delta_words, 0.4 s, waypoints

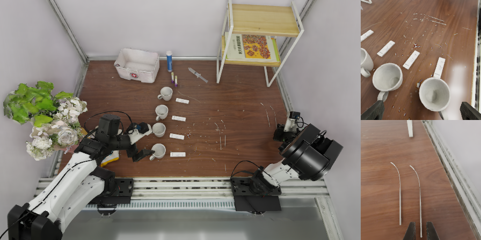R 483 828 423, 13 52 84, 99 0 -16, 14. L -127 747 310, 75 60 28, 34 1 -94, 94. Camera 874, 1 88 48, 100 -1 0

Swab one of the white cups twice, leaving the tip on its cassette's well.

R left 1 down 1 tipaway 0 close 1 L right 18 up 1 near 17 cw 9
